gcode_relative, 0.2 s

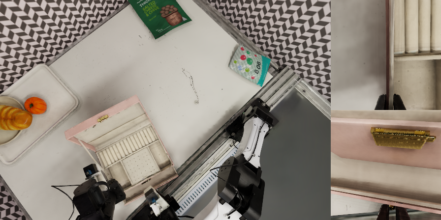R 45 162 26, 68 -2 -73, -10 -99 -8, 7. L 184 245 78, 35 -9 -93, -25 -97 0, 7. Camera 155 17 752, 13 -13 -98, -67 -74 1

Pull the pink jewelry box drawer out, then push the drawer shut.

T1 G91 G1 X-7.6 Y2.3 Z-0.1 A0.1 B0.2 C0.0 S0.0
T2 G91 G1 X1.5 Y-0.5 Z-0.3 A0.0 B0.0 C0.0 S0.0
